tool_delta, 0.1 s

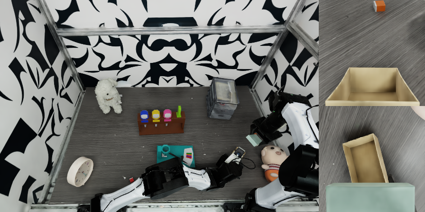R 429 712 389, -9 100 -1, 42 3 -90, 50. L 370 848 356, 65 35 67, 72 -1 -69, 46. Camera 889, 0 78 63, 100 0 0

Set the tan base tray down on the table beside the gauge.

R500500500500500500498 L485503501499497502498
